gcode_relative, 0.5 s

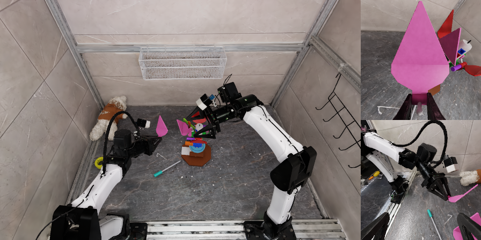R 305 13 348, -26 93 -25, 96 23 -15, 93. L 339 166 210, 63 -69 -36, -54 -72 43, 19. Camera -122 67 897, 64 -1 -77, -1 -100 0

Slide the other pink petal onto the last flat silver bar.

T1 G91 G1 X0.0 Y0.0 Z0.0 A0.0 B0.0 C0.0 S93.6
T2 G91 G1 X-25.2 Y-33.9 Z34.3 A-2.5 B-10.0 C-13.7 S5.2
